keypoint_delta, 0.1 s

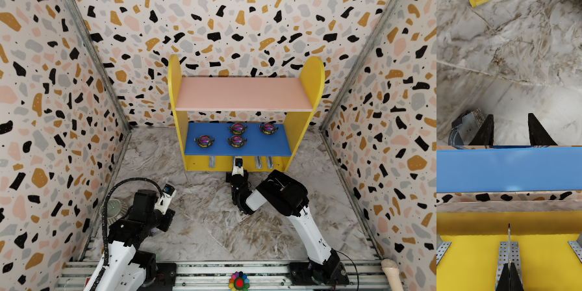R 96 832 571, 1 13 99, 100 3 -1, 2. L -179 765 307, 27 79 55, 90 -1 -43, 35. Camera 880, 1 77 64, 100 -1 0

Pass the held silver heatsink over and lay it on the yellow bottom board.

R501507503505502500496501501 L488495486470514501461516476
